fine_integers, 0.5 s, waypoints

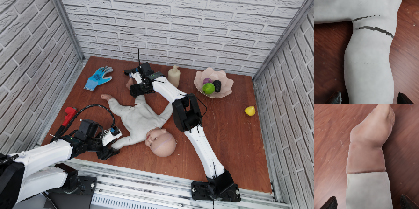R 510 80 32, 28 50 -82, 60 -76 -26, 68. L 174 154 26, 24 -57 -78, -85 -51 11, 61. Camera -118 -47 846, 56 1 -83, 4 -100 2
51002,8042,3217,-25353,-7675,-6044,6824,17431,15413,2649,23112,-12519,7128,6109

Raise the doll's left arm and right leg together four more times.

51082,8051,2926,-25535,-7535,-6108,6772,17470,15164,2665,23065,-12547,7350,6154
